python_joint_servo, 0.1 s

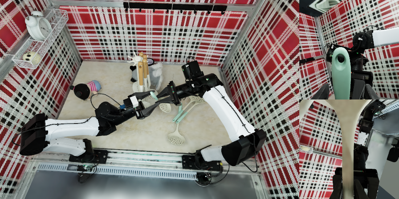R joints 26 76 81 -65 -63 103, 182 -53 326, -17 90 -39, -90 -31 -31, 14. L joints -64 66 34 58 5 16, 149 -36 383, 32 -85 43, -85 -46 -28, 51. Camera -196 -35 885, 56 3 -83, 6 -100 1
right.servo_j([0.455, 1.325, 1.408, -1.136, -1.098, 1.796])
right.gripper.move(0.014)
left.servo_j([-1.123, 1.153, 0.585, 1.010, 0.085, 0.280])
left.gripper.move(0.051)

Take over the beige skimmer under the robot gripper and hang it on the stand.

right.gripper.move(0.000)
left.servo_j([-1.112, 1.152, 0.587, 1.009, 0.091, 0.276])
left.gripper.move(0.050)
